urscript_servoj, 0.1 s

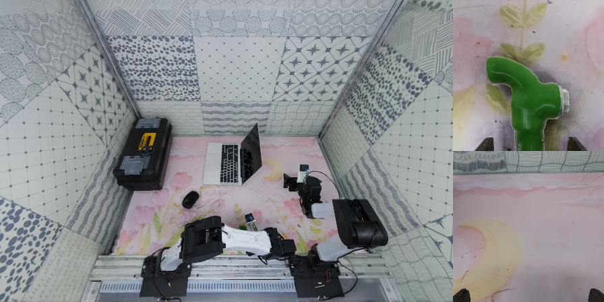R joints -1 91 22 47 -3 2, 393 -295 77, 92 5 -39, 3 -100 -5, 91. L joints -87 121 87 -63 -27 -107, 102 -53 27, 42 16 -89, 33 -94 -1, 56. Camera -105 61 907, 63 -1 -78, -1 -100 0
servoj([-0.0135, 1.5816, 0.3801, 0.8162, -0.0499, 0.0329]) # right
rq_move(0) # right
servoj([-1.5133, 2.1155, 1.5102, -1.1041, -0.4791, -1.8647]) # left
rq_move(100) # left

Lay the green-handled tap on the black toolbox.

servoj([-1.5033, 2.1172, 1.4929, -1.0874, -0.4978, -1.8594]) # left
rq_move(102) # left
